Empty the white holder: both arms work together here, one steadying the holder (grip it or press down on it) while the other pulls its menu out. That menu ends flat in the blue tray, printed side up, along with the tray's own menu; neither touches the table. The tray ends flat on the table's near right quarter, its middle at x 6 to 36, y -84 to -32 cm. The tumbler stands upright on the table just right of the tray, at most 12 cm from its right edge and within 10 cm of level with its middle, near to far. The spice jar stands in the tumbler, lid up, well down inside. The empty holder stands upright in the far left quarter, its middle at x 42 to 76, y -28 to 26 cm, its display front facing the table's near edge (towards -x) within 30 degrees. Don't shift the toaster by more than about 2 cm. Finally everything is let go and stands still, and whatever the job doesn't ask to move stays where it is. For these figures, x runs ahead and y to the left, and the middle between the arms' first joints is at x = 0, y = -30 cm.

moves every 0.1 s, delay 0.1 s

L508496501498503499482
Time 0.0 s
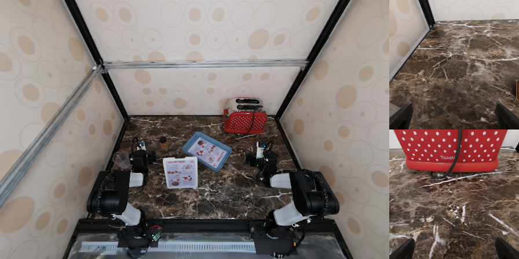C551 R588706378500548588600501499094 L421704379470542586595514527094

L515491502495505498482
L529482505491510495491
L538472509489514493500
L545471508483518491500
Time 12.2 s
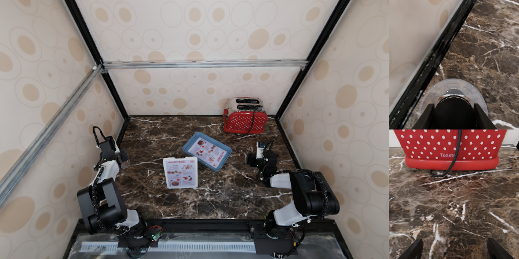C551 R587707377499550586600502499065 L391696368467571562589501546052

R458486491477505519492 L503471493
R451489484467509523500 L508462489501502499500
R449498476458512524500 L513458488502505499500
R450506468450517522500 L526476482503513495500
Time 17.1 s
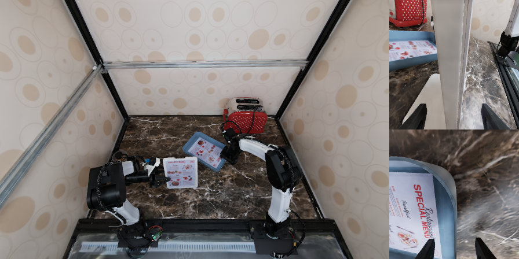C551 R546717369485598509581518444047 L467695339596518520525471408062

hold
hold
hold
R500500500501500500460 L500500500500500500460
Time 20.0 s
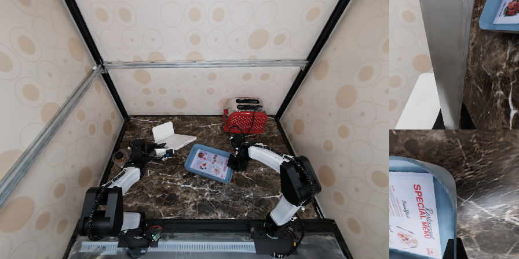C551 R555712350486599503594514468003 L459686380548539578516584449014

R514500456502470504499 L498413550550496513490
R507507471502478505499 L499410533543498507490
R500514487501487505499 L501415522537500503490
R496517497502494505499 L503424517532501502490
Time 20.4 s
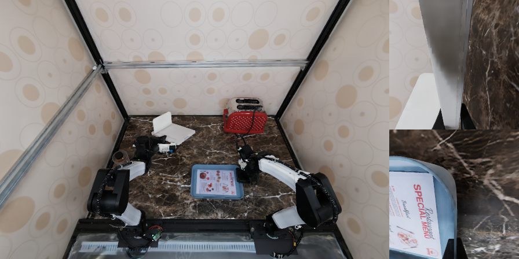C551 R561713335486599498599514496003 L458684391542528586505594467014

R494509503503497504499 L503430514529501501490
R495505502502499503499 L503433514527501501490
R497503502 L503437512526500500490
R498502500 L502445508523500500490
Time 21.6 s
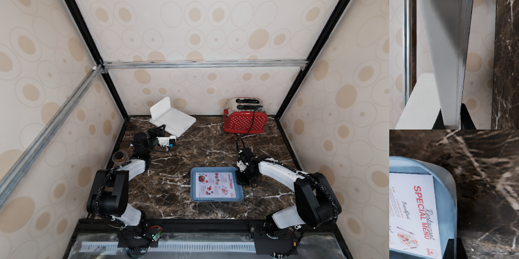C551 R560717335482598499598518501003 L459666395542505590503600493014

L500502500
L499503500
L500503500
L501504500
L500503500
L500503500
L500503500
L501503500
L500503500
R500500500500500500540 L500503500
R500500500500500500540 L500503500
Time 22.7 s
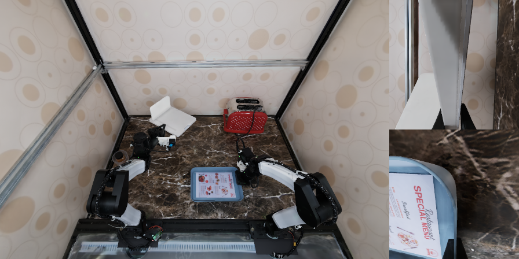C551 R560717335482598499598518501010 L459665395542504591503600494014

R500500499499500500540 L500503500
R501500498499500499540 L500503500
R501500498499500500540 L500503500
R501500499499500500526 L500503500
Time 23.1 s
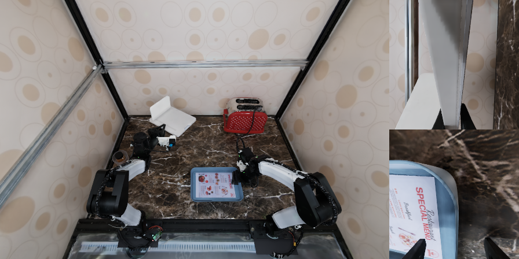C551 R560717335482598500598518501076 L459665395542504590503600494014

R501500499500500500510 L500503500
R500500499 L500502500
hold
hold
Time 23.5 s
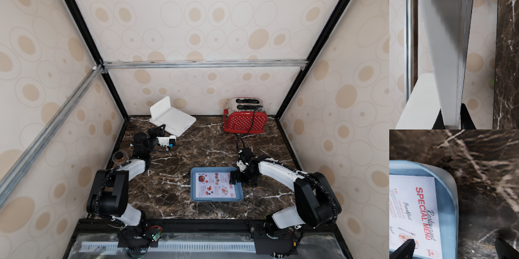C551 R560717335482598500598518501093 L459665395542505590503600493014

hold
R503484500
R505469501
R500456507506495498500
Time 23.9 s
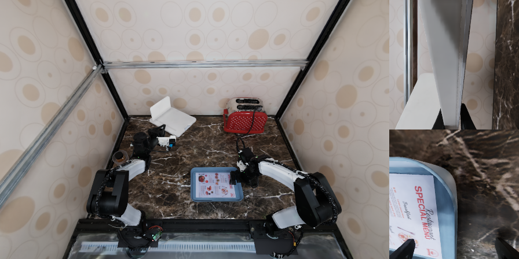C551 R560716335482598499598518500093 L459666395543505590503600493014

R493450514512490497500
R481457521521481493500
R472465526528473489500
R467469533536468487500
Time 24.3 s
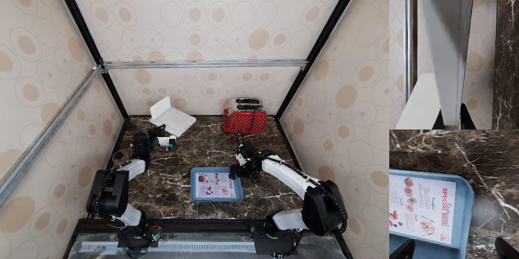C551 R554702339484598512598514517093 L459666395543505590503600493014

R465467543543466487500
R464463550550464488500
R462460553553462488500
R462461551554461487500
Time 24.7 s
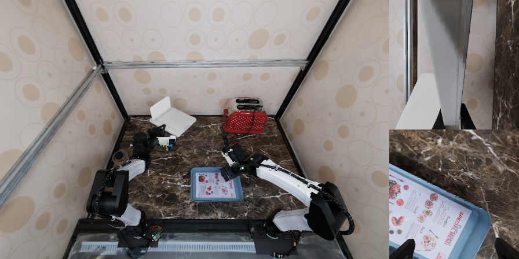C551 R544696347486591538587493550093 L459666395543505590503600493014

R461459551555461487500
R457455551557460488500
R454450550558459490500
R450444550559458491500
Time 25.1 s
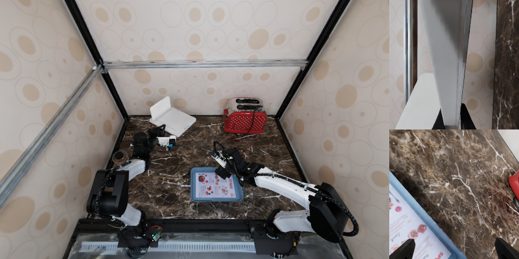C551 R534692357474570566558456569093 L459666395543505590503600493014

R448443548559457491500
R446442545558457491500
R445439542558456492500
R444437537556458494500
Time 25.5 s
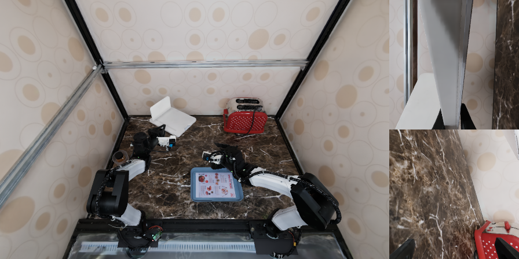C551 R520686371448540575518418555093 L459666395543505590503600493014

R444431535554459495500
R452433526547466498500
R461442517539472499500
R475459506527482500500
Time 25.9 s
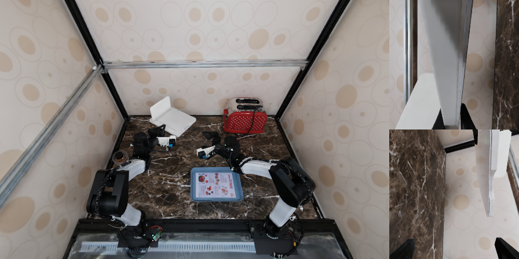C551 R508676381427518566500403526093 L459666395543505590503600493014

R485473501517489501500
R492480499511494501500
R495483501509496502500
R496483503507498503500
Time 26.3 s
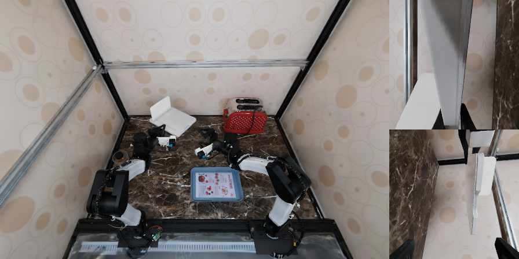C551 R504672381420512559495401514093 L459666395543505590503600493014

R497483504507499503500
R498486504506499503500
R499491503504500502500
R500496502
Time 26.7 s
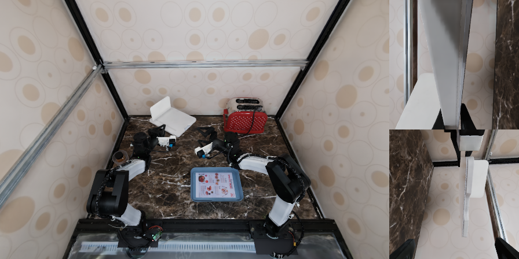C551 R503668381419507558497400508093 L459666395543505590503600493014

hold
hold
hold
hold
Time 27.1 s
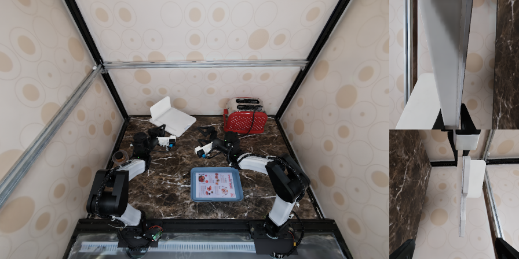C551 R503668382419505558498400507093 L459666395543505590503600493014

hold
R488506504499500500500
R477511508498499499500
R470514512
R467515511497498499500
R473511510
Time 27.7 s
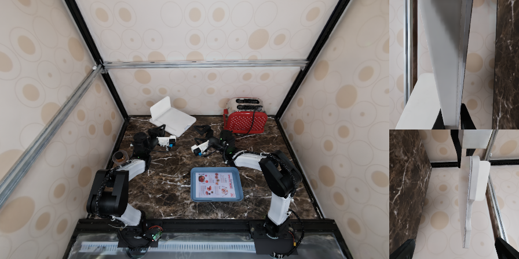C551 R497670386418506557498400507093 L459666395543505590503600493014

R479509510
R484509508497501499500
R484509507497501499500
R488510503496501499500
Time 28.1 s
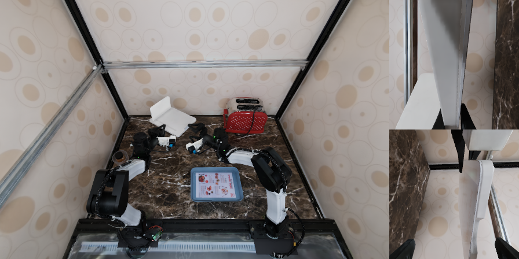C551 R490671390417504556498400505093 L459666395543505590503600493014

R493509500496501499500
R497508498496501499500
R497507498496501499500
R497507498496501499500
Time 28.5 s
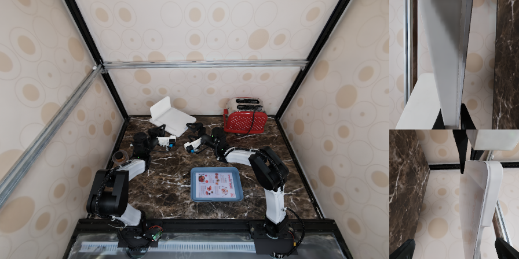C551 R489671391417504556498400505093 L459666395543505590503600493014

R497507497496501499500
R497506498497501499500
R498505498
R500503500
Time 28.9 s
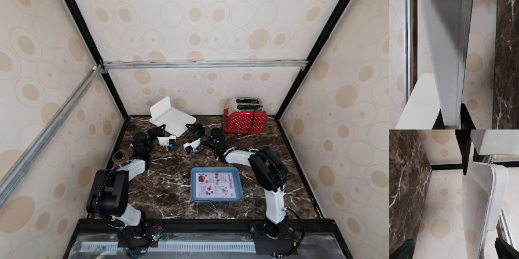C551 R488672390418506556498400507093 L459666395543505590503600493014

R501502500
hold
hold
R500501500500500500460
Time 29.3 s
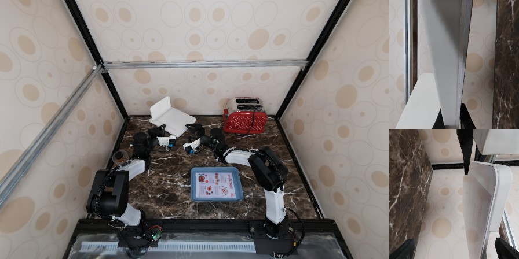C551 R488673390418507557497400508093 L459666395543505590503600493014

R500501500500500500460
R501501499500500500467
R502501498500499500487
R505502496499500500494
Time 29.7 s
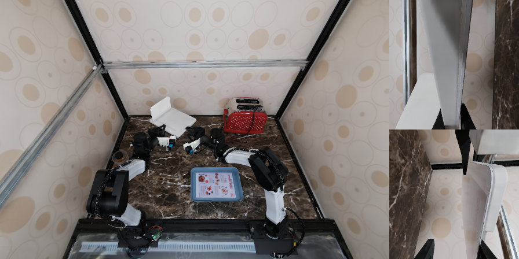C551 R488672390418506557498400508045 L459666395543506590502600492014

R508503494 L500497500
R511503492 L500497500
R513502491 L499497501
R514501491 L499496501
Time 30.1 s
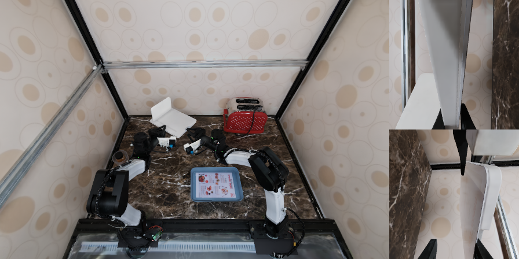C551 R489673389418505557499400508042 L460667395543507590502600492014

R513501492 L499496501
R510501494 L499496501
R508501496 L499496501
R507501497 L499496501
